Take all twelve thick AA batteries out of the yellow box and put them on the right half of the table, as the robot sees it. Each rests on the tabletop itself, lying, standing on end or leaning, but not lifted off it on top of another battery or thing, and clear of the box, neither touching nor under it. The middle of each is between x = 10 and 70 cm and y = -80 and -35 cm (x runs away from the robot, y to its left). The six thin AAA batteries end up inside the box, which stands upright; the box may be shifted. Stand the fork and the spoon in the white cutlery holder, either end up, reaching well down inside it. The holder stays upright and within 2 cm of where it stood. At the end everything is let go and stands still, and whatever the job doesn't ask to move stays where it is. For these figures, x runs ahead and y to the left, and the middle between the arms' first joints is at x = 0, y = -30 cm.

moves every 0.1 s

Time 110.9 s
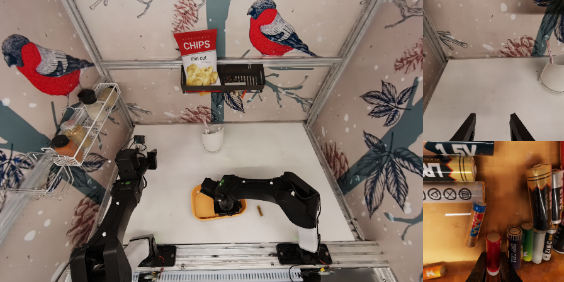C551 R517713316509600499599491509013 L430669363502543590600498499037

R500436500
R496428502501500503500
R496429502502500504500
R500446500502500504500
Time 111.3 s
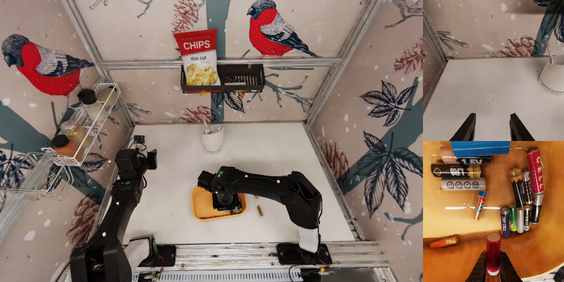C551 R516701317511599498599489509013 L430669363502543590600498499037

R501461499502500504500
R501472499502500505500
R497475501503500506500
R494475503504500507500
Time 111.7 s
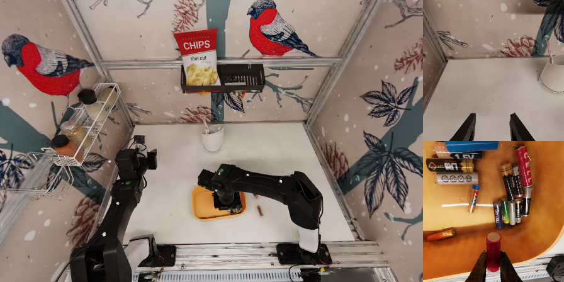C551 R518697316515599496599486509013 L430669363502543590600498499037

R493475503504500508500
R493477503504500508500
R494483503503500506500
R496492502502499503500
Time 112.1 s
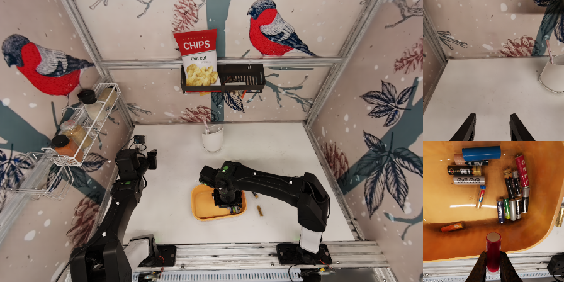C551 R517691317508600500599492509013 L430669363502543590600498499037

R498500501
R499503500
R500503500
R500503500
R500503501
R500503501
R500503501
R500503500
R500503500
R500503500
R501503500
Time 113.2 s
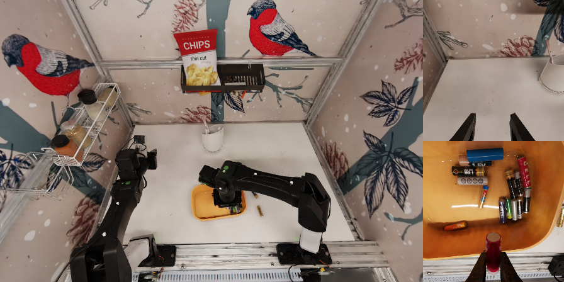C551 R516690317507600500599493509013 L430669363502543590600498499037

R501503500
R501503500
R501502500
hold
R509501502
